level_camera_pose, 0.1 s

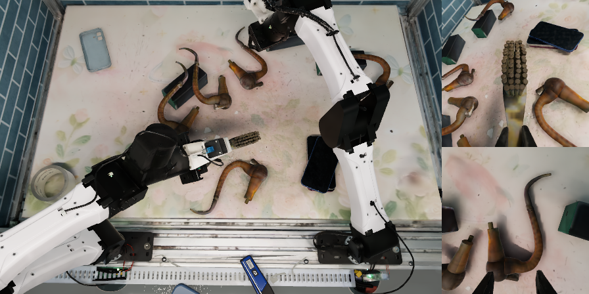R 88 710 551, -31 90 31, 85 12 51, 39. L -23 672 233, 73 54 42, 30 30 -90, 14. Camera 843, -1 94 34, 100 1 0
R522677388469590531585512551039 L494668308573554542530530410014

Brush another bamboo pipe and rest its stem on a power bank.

R529681393480591537585497552040 L494668308573554542530531410000
